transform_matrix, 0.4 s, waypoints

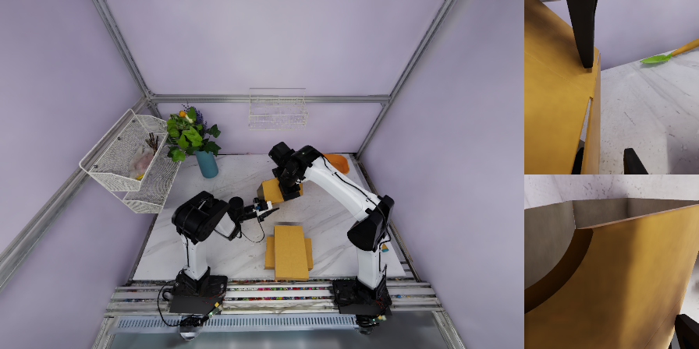R 337 -4 204, 27 11 -96, -88 -36 -29, 86. L 297 21 120, 33 -94 -3, -87 -30 -38, 26. Camera -81 70 798, 63 2 -78, 4 -100 1
right matrix: 0.381 -0.884 0.271 0.337 -0.925 -0.364 0.113 -0.004 -0.001 -0.293 -0.956 0.204; gripper: 0.086
left matrix: -0.352 -0.875 0.333 0.297 -0.156 -0.296 -0.943 0.021 0.923 -0.384 -0.032 0.120; gripper: 0.026

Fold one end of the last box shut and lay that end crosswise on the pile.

right matrix: 0.381 -0.882 0.276 0.338 -0.925 -0.362 0.117 -0.003 -0.003 -0.300 -0.954 0.203
left matrix: -0.377 -0.855 0.356 0.307 -0.141 -0.326 -0.935 0.016 0.916 -0.402 0.002 0.128; gripper: 0.000
